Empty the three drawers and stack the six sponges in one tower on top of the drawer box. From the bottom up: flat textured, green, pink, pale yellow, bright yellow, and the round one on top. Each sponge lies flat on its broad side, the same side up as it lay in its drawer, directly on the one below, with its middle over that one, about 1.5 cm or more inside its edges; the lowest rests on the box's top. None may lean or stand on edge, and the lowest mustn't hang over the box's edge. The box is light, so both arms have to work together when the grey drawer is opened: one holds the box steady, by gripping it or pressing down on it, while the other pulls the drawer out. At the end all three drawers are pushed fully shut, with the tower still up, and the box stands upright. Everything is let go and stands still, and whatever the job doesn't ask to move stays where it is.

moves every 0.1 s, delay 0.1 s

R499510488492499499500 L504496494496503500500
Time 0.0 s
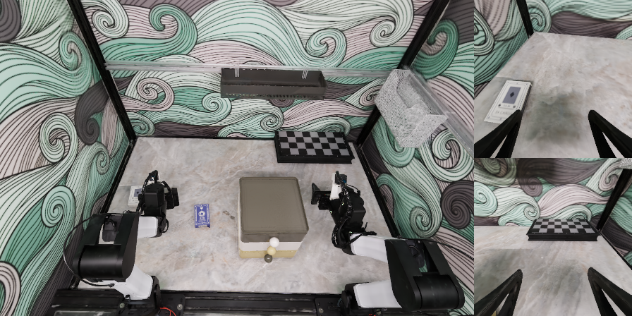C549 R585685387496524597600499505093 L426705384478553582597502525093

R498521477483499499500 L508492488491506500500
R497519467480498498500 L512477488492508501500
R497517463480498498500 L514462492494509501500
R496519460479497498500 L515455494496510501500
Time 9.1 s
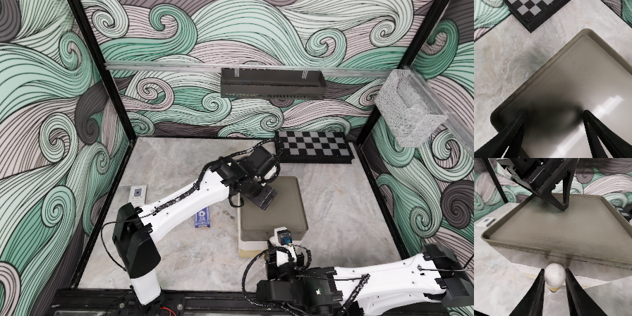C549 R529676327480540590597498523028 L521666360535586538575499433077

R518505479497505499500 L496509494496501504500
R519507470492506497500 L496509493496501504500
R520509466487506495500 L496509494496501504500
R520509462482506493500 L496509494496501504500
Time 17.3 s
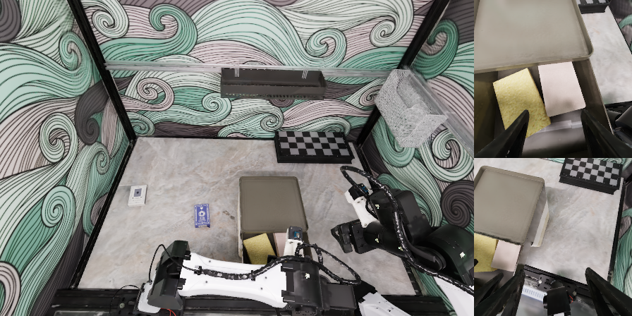C549 R575651326483583553595499531086 L536669308511576564599496488072

L510483512504498492500
L509484511504498492500
L509484511504498492500
L509485510504498493500
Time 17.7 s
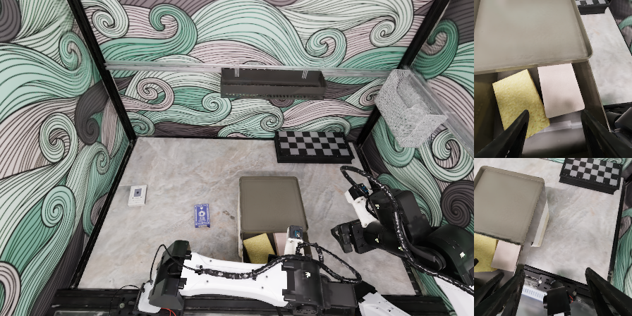C549 R575651326483583553595499531086 L537668309511576564599495489072

L508488507503499494500
L505493504502500496500
L503499501
hold
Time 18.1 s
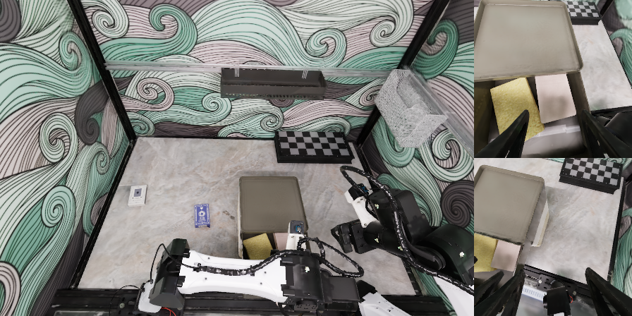C549 R575651326483583552595499531086 L539665311514573567599489490072

hold
L498501500
L498501500
L498501500
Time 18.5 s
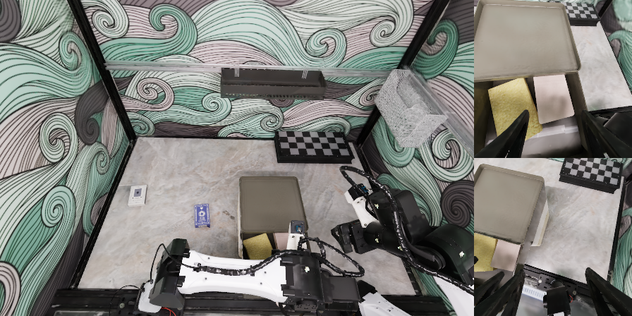C549 R575651326483584552595499531086 L540665312515573567599489490072

L498501500
L498501499
hold
hold
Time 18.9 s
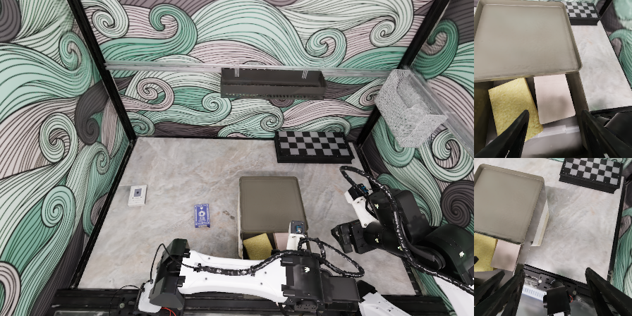C549 R575651326483584552595499531086 L539665312515573567599490490072

hold
L503506510496503503514
L507511520493506505514
L508515525493505504508
L508515522494503502500
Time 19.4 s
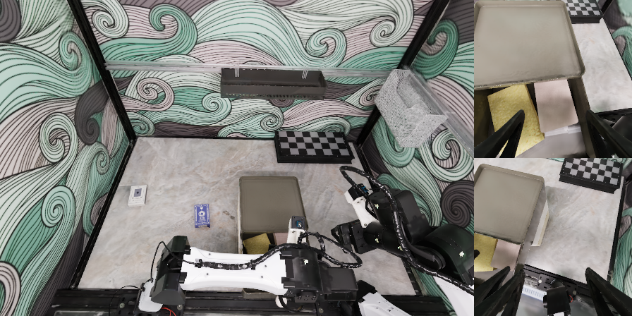C549 R575651326483584552595499531086 L539666315514574566599492489085

L509518508495502499500
L510519499497502497500
L505523495497502499500
L501522495497501500500
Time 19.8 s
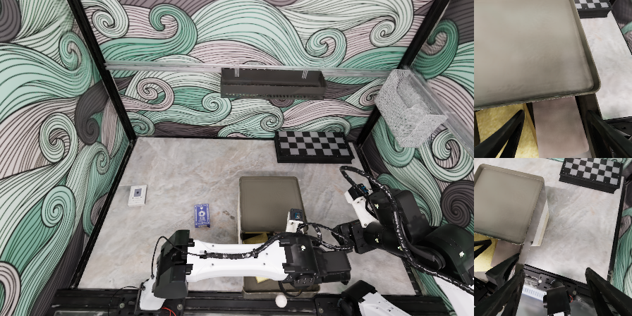C549 R575651326483584552595499531086 L539673322510576564599496489085

L502512495497501499500
L503503495497501497500
L504499495497501497500
L504498495498501497500
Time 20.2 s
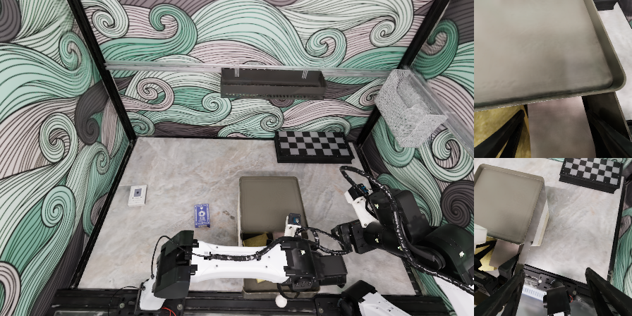C549 R575651326483584552595499531086 L539677321509577564599498489085

L504498495497501497467
L503498495497501497467
L503498495498501497482
L502498496499501498492
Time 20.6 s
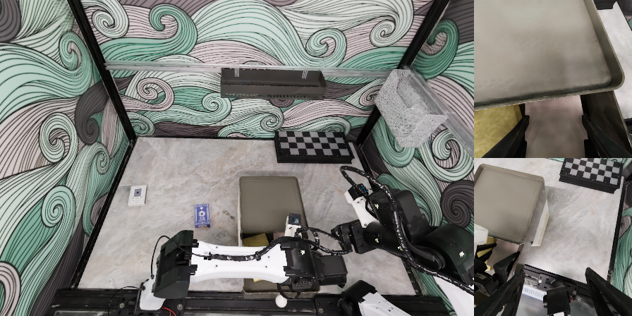C549 R575651326483584552595499531086 L539677321510577562599496488061

L501498498499500499492
L500499499500500500493
hold
hold
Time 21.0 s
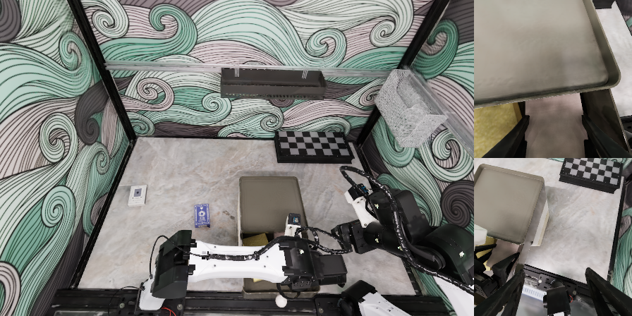C549 R575651326483584552595499531086 L539677321511578561599495488060

L495492500500499501490
L490485499500498503490
L491483491500497502490
L493483483501496500490
L495491471
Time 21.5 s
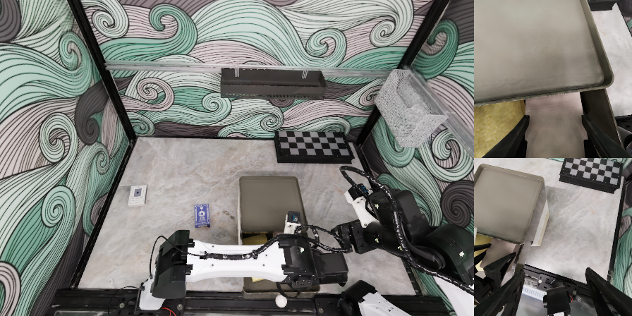C549 R575651326483584552595499531086 L538674320510578561599496489060

L495496463501498503490
L498494470502499503490
L499494480502500505490
L500487490503501502490
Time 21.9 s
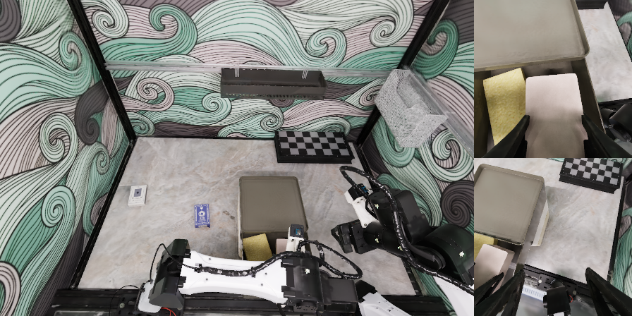C549 R575651326483584552595499531086 L538669307514579560599493487060

L502479495503503498490
L493473497503506492490
L485467497504510487490
R498501498499506501500 L472466504504510489504
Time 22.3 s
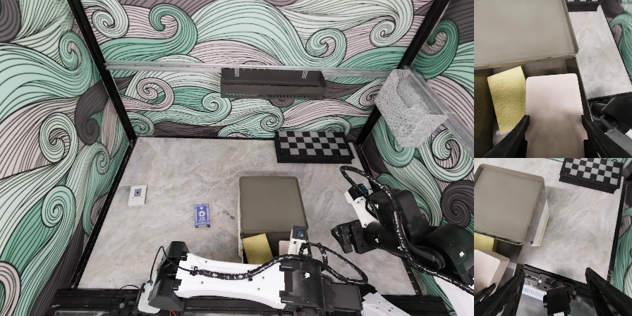C549 R575651326483584552595499531086 L538664305518578559598489484060

R496502496499512502500 L470468511503509490500
R496503496499515503500 L476479514503507495490
R493503495498515503500 L477494521503505501490
R488503494498513503500 L477500527502503504504
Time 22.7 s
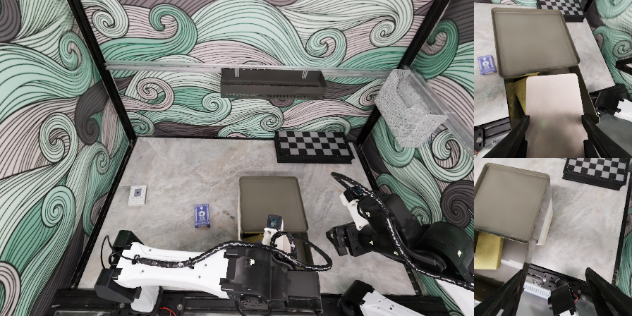C549 R571652324483584551596502529086 L525653306531575558595479475060

R481503491498509503500 L474503530501502505500
R475502489498506503500 L474500530501502504490
R473501488498505503500 L476499528501503504490
R470500487498503503500 L478499528500503504504
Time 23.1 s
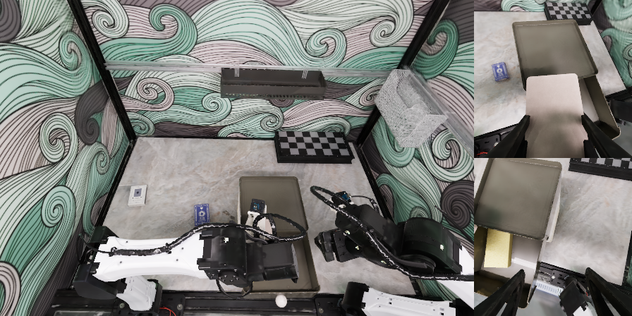C549 R562654319481587546595505530086 L515652316528576559596483476059

R478499491499503503500 L486501521500503504500
R477500491499502503500 L486502521500503504500
R473499489498501503500 L485502522500504503500
R465499485498499504500 L480502527500503503500
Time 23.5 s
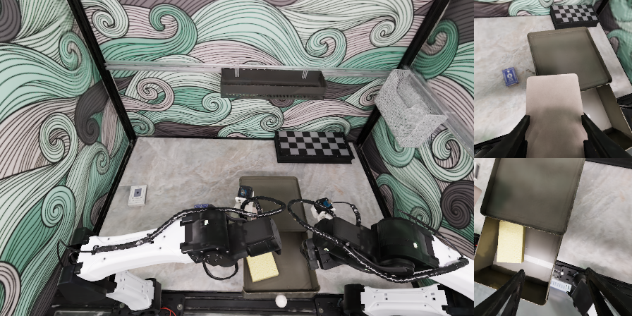C549 R552656314480589541594506532086 L507651324526577559596487475059

R470497488499499504500 L485500522500503502500
R469501488498500503495 L486499523500503502500
R467503488498500503495 L486500525500504502500
R461503484497498504500 L481501531500503503500
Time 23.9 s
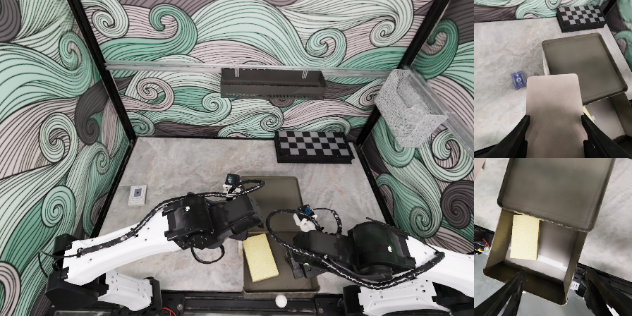C549 R542658310479590537593507536083 L499650332524577559596488476059

R470502488498499503500 L488500522501503502500
R475505491498500502500 L489498522501503501500
R479507493498501500500 L486499525501502501500
R476511493498500498500 L479499532500500501500
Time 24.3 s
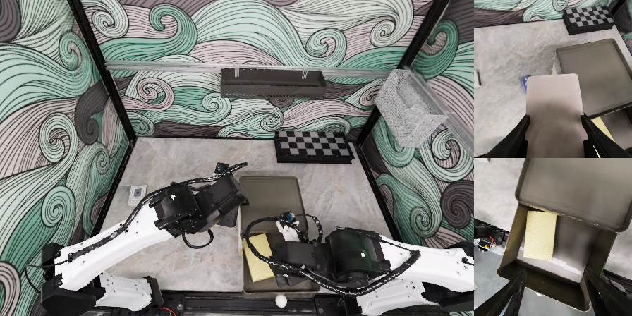C549 R533661306478591534592508538081 L492650339521578559597491477059

R481509494 L485499525
R484513497499501497500 L488498524501502500500
R487517499500502495500 L486498527501501500500
R487523500500502492500 L481497532501499500500
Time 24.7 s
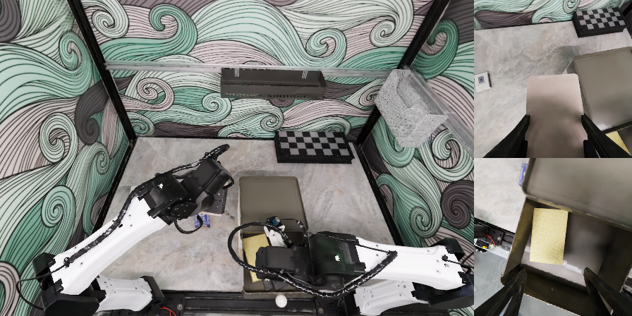C549 R526665305482593533593505538081 L483650347517579558598493481059

R490521500500502493500 L485497527
R496512500500501496500 L491496524502501500500
R501505500 L494495522
R504503500 L494495523503500499500
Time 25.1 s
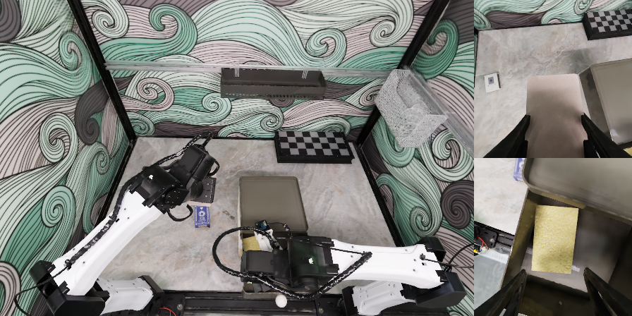C549 R522670305487594532593500537081 L475650354514580558599494485059

R504503499 L495494523503500499500
R505503499 L499494521503500498500
R505502499 L500494520503500498500
R504502500 L501493518503500498500
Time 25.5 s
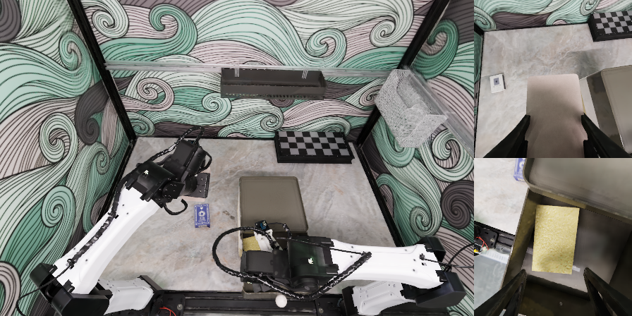C549 R522671305487594532593500537081 L470650357511580558599495487059

R504501500 L501492518503500498500
R504500500 L501492518503500498500
R503500500 L501493518503500498500
R502499500 L502494516503500498500
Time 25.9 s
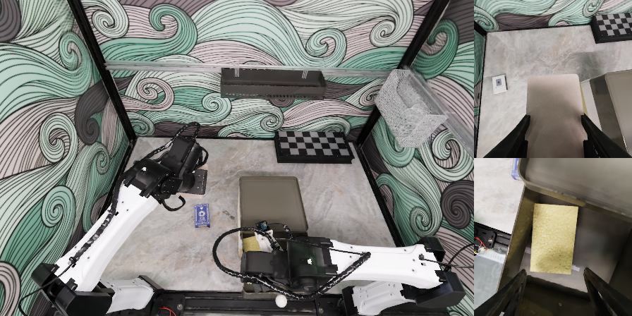C549 R523671305488594532593499536081 L469650359511580558599496488059

L504494515503500498500
L506494513503501497500
L506494513503501497500
L506494513503500497500
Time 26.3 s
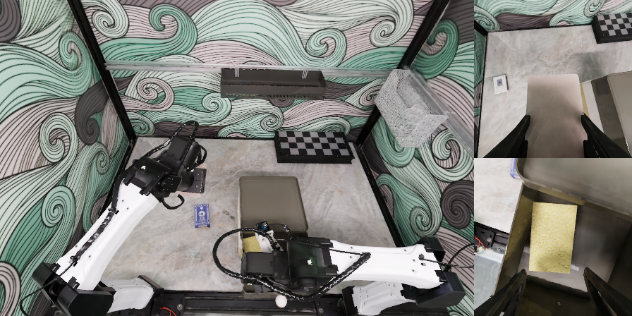C549 R523671305489594532593499536081 L468650360510581558599496489059

L506494512503500498500
L506494510503500498500
L504496507
L502498503
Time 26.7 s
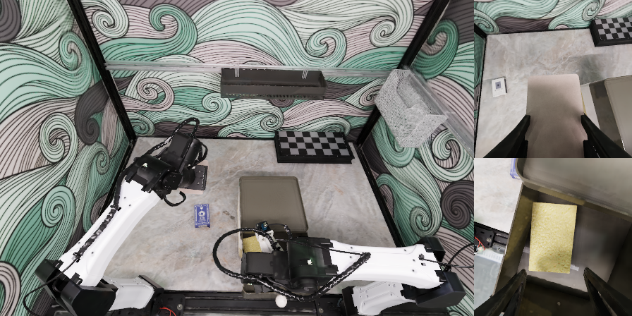C549 R523671305489594532593498536081 L469649363512579560599494488058

L500499502
hold
hold
hold
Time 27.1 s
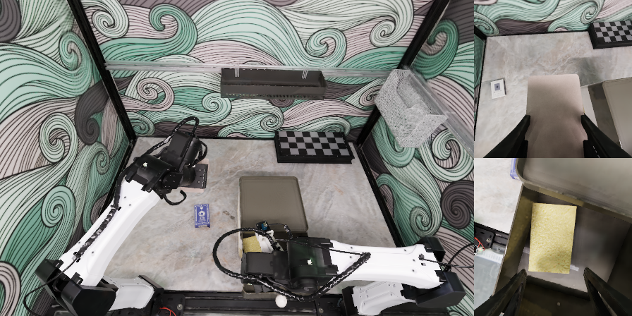C549 R524671305489594533593498536081 L469648364512579561599494488058

hold
R495499507506505503500
R489498514512510506500
R485504517511508507500
R482512519507505505500
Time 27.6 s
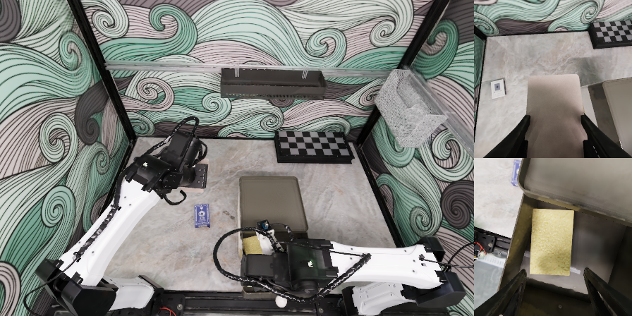C549 R523671306488592537594499534081 L469648364512579561599494488058

R486519515503503503500
R490521510501503501500
R496523506501501499500
R500523504501501497500
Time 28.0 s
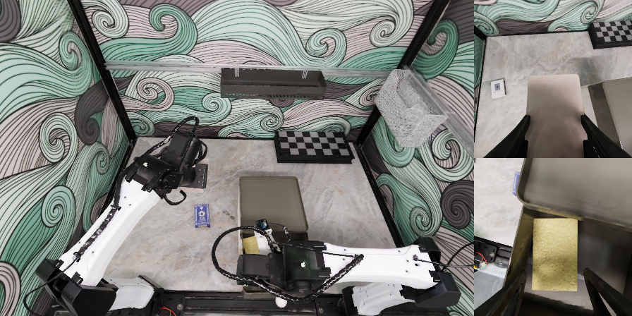C549 R520674309486590542596501529081 L469648364512579561599494488058

R500518504
R498511503
R496507503
R497507503
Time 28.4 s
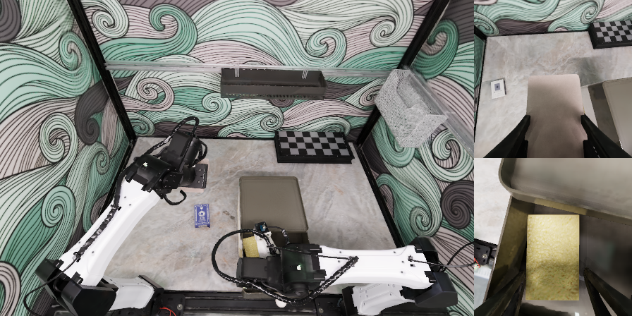C549 R521678310488590542596499529081 L469648364512579561599494488058

R498507503500500499477
R498507503500500499477
R499506502500500499488
R499505502
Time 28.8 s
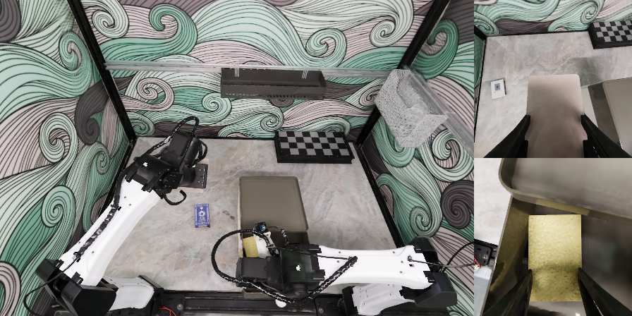C549 R520678310487590543596500529062 L469648364512579561599494488058

R499503501
R500502500
R500502500499500499506
R500502499
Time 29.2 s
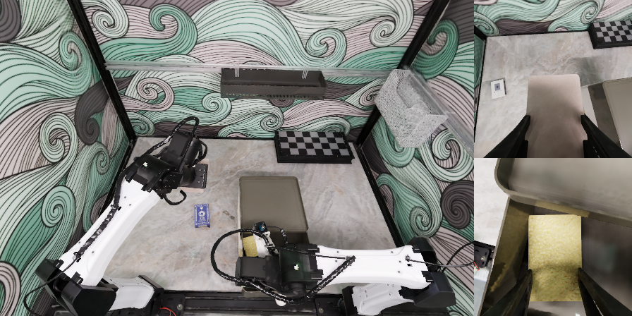C549 R520679311488589543596499529062 L469648364512579561599494488058

R508494498499508498500
R516486497499515497500
R517484488499518498500
R517483480500518499500
R515481477501512498500
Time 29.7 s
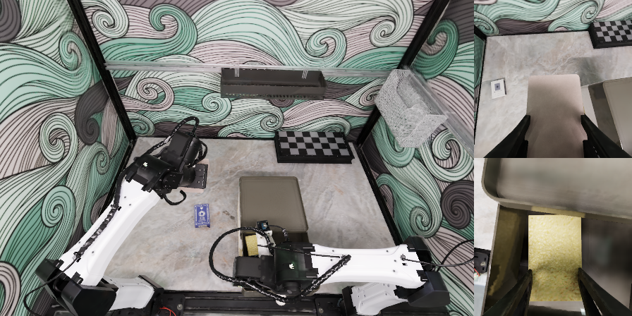C549 R522678309494590543598498518062 L469648364512579560599494488058

R511479481502507497500
R505466490502500501500
R501454495503494505500
R500449501503487509500
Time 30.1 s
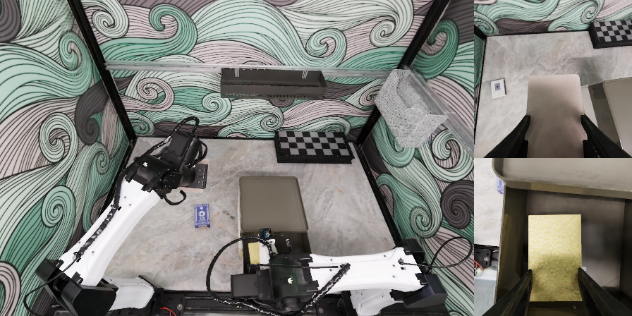C549 R522673303496590543599497514062 L469648363512579560599494488058

R502448505504481511500
R506453515503477509500
R504456524503475508500
R504467535501482504500
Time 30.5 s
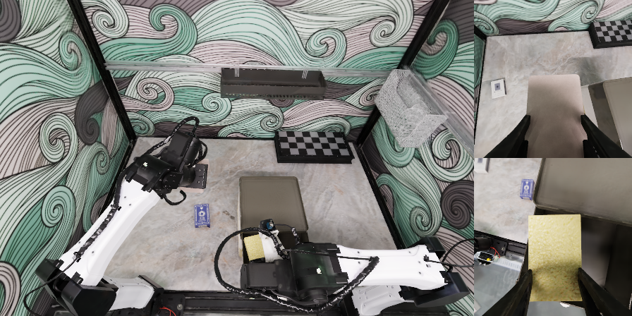C549 R521661306483589543595504530062 L469648363512579560599494488058

R503477536500487501500
R503484536499491499500
R501486523499493500500
R500488524500496501500
